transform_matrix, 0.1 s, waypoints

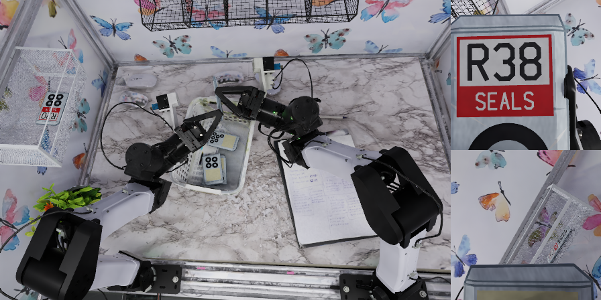R 389 83 308, 25 92 30, 49 14 -86, 57. L 339 92 293, 57 -79 24, -51 -10 86, 85. Camera 0 -5 854, 41 12 -90, 5 -99 -11
right matrix: 0.835 0.488 0.253 0.389 -0.363 0.143 0.921 0.083 0.414 -0.861 0.296 0.308; gripper: 0.057
left matrix: 0.651 -0.506 0.566 0.339 0.606 -0.103 -0.789 0.092 0.457 0.856 0.240 0.293; gripper: 0.085

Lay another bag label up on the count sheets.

right matrix: 0.836 0.484 0.257 0.389 -0.365 0.142 0.920 0.083 0.409 -0.864 0.295 0.308; gripper: 0.046
left matrix: 0.647 -0.486 0.587 0.352 0.616 -0.121 -0.779 0.084 0.450 0.865 0.221 0.289; gripper: 0.086
